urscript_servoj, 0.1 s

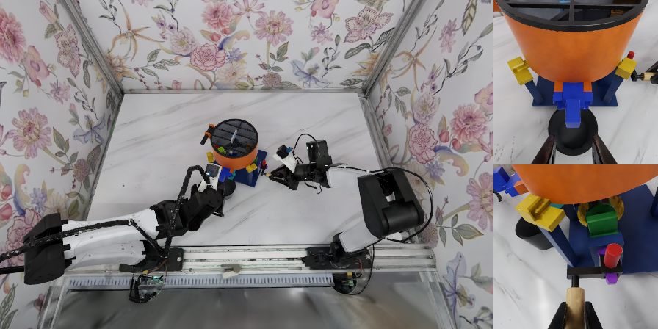R joints 14 88 34 1 -51 -28, 269 -99 76, 17 85 -50, 90 -34 -27, 14. L joints -67 57 28 -10 -39 -27, 205 88 143, 81 -31 -50, -36 -93 0, 31. Camera -159 4 903, 50 -1 -87, -1 -100 0
servoj([0.2450, 1.5437, 0.5935, 0.0237, -0.8900, -0.4913]) # right
rq_move(216) # right
servoj([-1.1776, 1.0006, 0.4864, -0.1725, -0.6723, -0.4704]) # left
rq_move(170) # left

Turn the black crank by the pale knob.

servoj([0.2027, 1.5458, 0.7056, -0.1013, -0.9236, -0.5512]) # right
rq_move(255) # right
rq_move(173) # left
